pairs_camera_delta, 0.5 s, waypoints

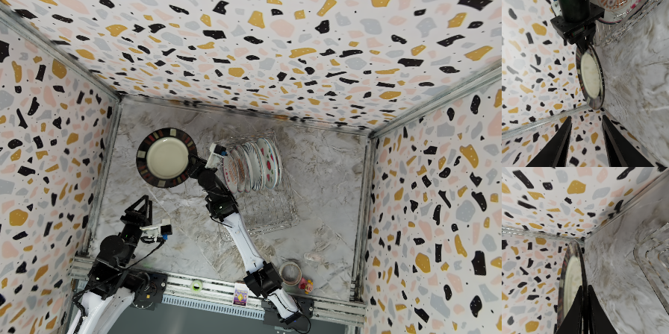R -215 -37 933, -59 -67 44, 44 19 88, 7. L -342 114 839, 22 -83 51, -10 50 86, 41. Camera 1119, 0 -12 -99

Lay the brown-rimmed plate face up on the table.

R: position x=+0 y=-4 z=-33 rotation rx=+3.8 ry=-2.2 rz=+0.2 grip=-7 | L: position x=+0 y=+0 z=+1 rotation rx=-0.2 ry=-0.1 rz=+0.0 grip=-1
